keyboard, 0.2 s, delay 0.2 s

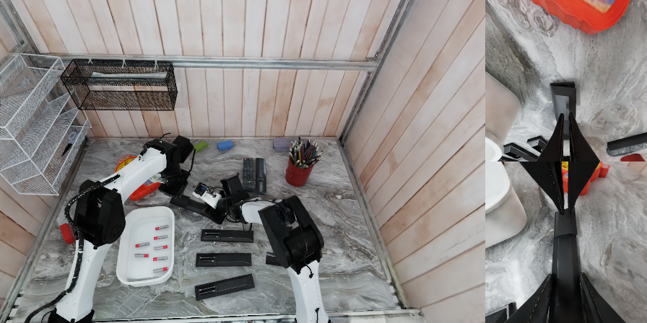R -106 861 492, -71 64 29, 38 0 93, 40. L -200 828 530, 2 100 5, 40 -5 91, 8. Camera 879, 3 77 64, 100 -3 0

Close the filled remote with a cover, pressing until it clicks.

R> x12 L> x1
